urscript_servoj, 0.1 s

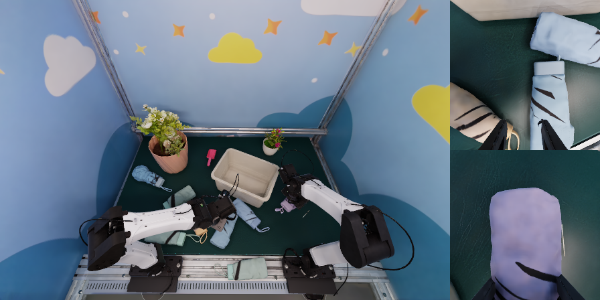R joints 16 82 50 -48 25 67, 268 -301 85, 26 -36 -90, -81 -59 0, 50. L joints -64 78 50 -42 -15 -34, 168 64 98, 39 -16 -91, -46 -89 -4, 38. Camera -140 40 882, 66 -1 -75, 1 -100 1
servoj([0.2845, 1.4245, 0.8712, -0.8425, 0.4349, 1.1644]) # right
rq_move(117) # right
servoj([-1.1113, 1.3639, 0.8788, -0.7390, -0.2637, -0.5858]) # left
rq_move(151) # left

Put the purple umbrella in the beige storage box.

servoj([0.3194, 1.4012, 1.0168, -1.0056, 0.4075, 1.1039]) # right
rq_move(232) # right
servoj([-1.1342, 1.3838, 0.8614, -0.7026, -0.2683, -0.6083]) # left
rq_move(39) # left
